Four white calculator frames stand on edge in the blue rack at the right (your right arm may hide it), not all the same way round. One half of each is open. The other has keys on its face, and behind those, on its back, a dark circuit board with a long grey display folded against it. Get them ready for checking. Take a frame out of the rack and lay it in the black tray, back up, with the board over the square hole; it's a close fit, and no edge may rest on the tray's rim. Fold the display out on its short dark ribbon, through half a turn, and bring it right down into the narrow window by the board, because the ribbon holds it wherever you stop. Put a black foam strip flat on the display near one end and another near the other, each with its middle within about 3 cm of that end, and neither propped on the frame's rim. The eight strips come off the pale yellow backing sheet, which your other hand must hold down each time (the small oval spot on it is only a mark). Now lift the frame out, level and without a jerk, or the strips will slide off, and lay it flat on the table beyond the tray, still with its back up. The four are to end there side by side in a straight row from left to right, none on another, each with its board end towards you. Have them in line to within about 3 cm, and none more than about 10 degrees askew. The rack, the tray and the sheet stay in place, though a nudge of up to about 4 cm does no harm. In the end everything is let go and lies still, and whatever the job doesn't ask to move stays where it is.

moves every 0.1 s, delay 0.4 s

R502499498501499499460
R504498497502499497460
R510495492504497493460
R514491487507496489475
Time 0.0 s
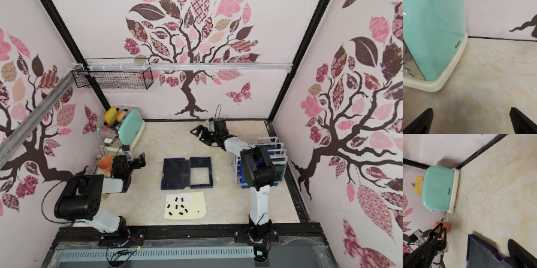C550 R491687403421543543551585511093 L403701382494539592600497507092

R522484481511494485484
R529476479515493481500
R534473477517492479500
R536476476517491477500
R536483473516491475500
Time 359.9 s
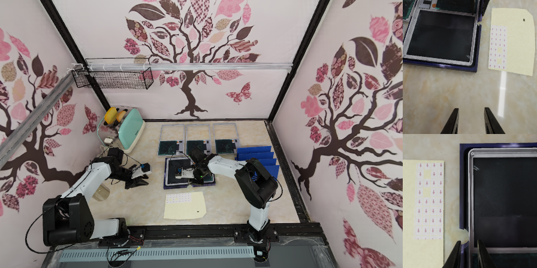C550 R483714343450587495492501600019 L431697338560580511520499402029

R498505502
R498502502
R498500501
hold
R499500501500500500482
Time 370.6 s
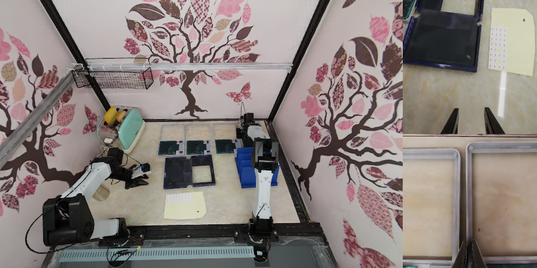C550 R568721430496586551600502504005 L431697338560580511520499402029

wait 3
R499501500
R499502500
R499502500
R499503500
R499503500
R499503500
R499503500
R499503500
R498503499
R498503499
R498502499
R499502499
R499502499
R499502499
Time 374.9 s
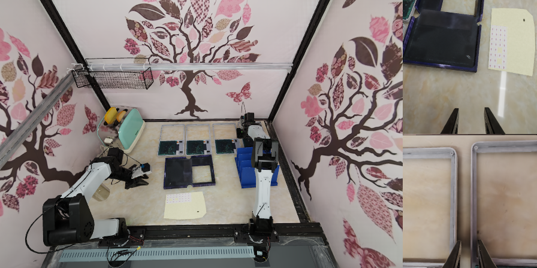C550 R568720431494587549600504505020 L431697338560580511520499402029

R503420474505502496500
R502418469506502495500
R501426463503502495500
R499431450499502495500
R500441463501502495500
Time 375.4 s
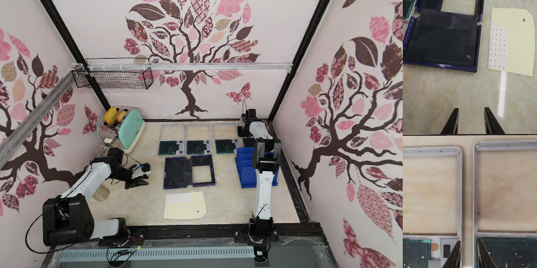C550 R567707424493589546600505505020 L431697338560580511520499402029

R500436461502503495500
R502452472502503495500
R504465478501503495500
R506473486502503495500
R506477490502503495500
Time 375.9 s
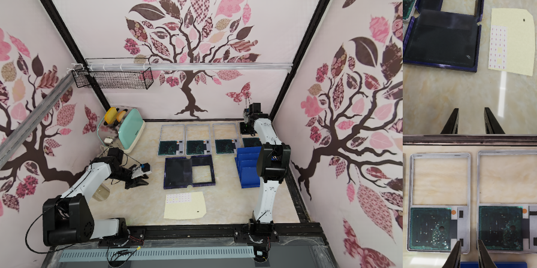C550 R565689412493588547600505506020 L431697338560580511520499402029

R507476491503503495500
R507474493503503495500
R506475495504503496500
R504480497504502498500
R502486501503501499500
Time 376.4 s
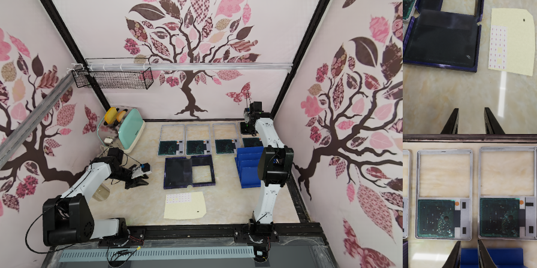C550 R564686408494590544600504505020 L431697338560580511520499402029

R501494502
R500499503
R499502502
R499502502
R499503502
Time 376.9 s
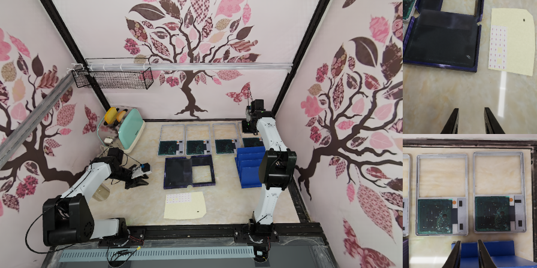C550 R566679406498588547600501503020 L431697338560580511520499402029

R499503502
R499503502
R499503502
R500504501
R500505501
R500505501
R500505501
R500504500
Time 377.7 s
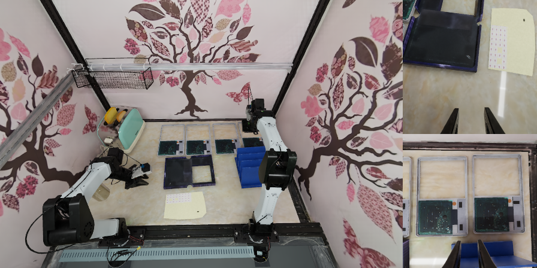C550 R566678407498588548600500503020 L431697338560580511520499402029

R500502500
hold
hold
hold
hold
hold
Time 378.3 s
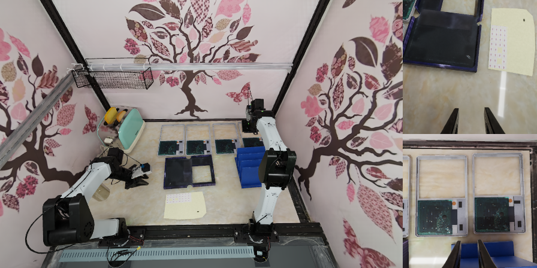C550 R566679407498588547600501503020 L431697338560580511520499402029

hold
hold
hold
hold
hold
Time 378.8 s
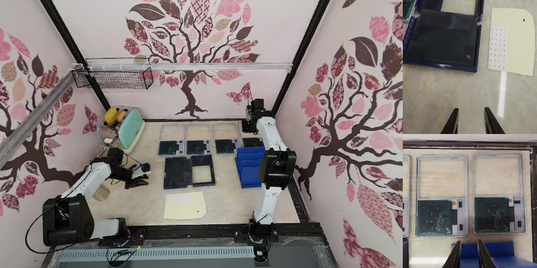C550 R566679407498588547600501503020 L431697338560580511520499402029

hold
hold
hold
hold
hold
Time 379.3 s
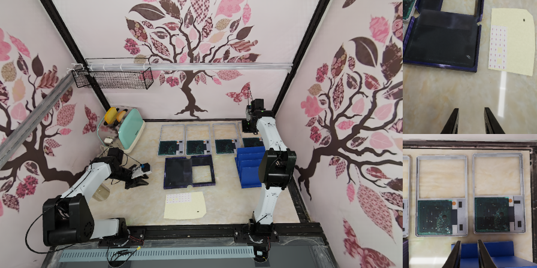C550 R566679407498588547600501503020 L431697338560580511520499402029

done
